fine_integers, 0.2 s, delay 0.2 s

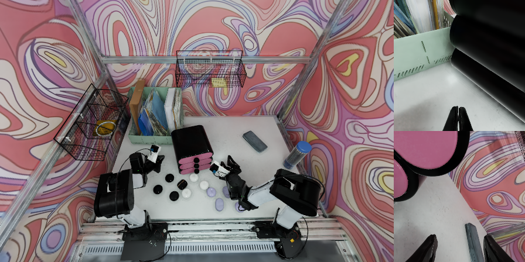R 299 -91 125, 99 8 -12, 14 -55 82, 48. L 357 260 74, 76 -50 -42, -53 -85 4, 0. Camera -127 67 881, 64 -1 -77, -1 -100 0
29946,-9103,12504,17282,10041,15988,4844,35703,26039,7449,23120,-6242,14652,0

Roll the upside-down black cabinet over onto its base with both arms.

27794,-4208,12393,14966,11339,15269,4760,35424,24603,7867,21539,-7754,13892,0
